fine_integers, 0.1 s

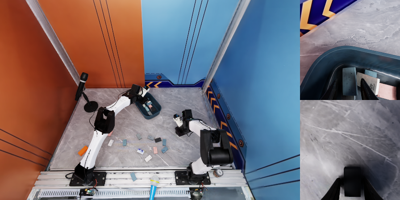R 293 -274 13, 27 14 -95, 42 -91 -2, 38. L 586 -24 50, 52 -51 -68, -70 -71 0, 37. Camera -126 -61 874, 64 0 -76, -1 -100 -1
29289,-27449,1284,-29537,-6455,-4542,3826,58552,-2369,4955,24390,-9979,10630,3720

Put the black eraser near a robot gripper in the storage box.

29575,-27448,895,-29575,-6391,-4720,3850,57434,-1956,8117,24969,-9455,10284,3786
